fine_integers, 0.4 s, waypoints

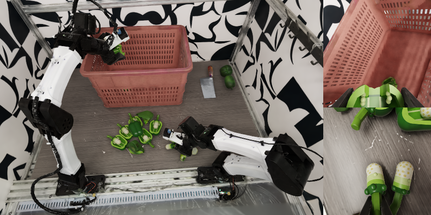R 135 -127 39, 18 46 -87, 92 -39 -1, 11. L 475 103 341, 58 -51 -63, -82 -37 -44, 65. Camera -186 -45 841, 57 -3 -82, -7 -100 -2
13473,-12713,3869,-23227,-15362,-6052,1112,47459,10308,34064,21926,-17312,13235,6533

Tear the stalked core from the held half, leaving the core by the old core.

13229,-13409,2037,-23371,-15486,-6012,420,48283,10706,33867,22216,-17098,13416,6242
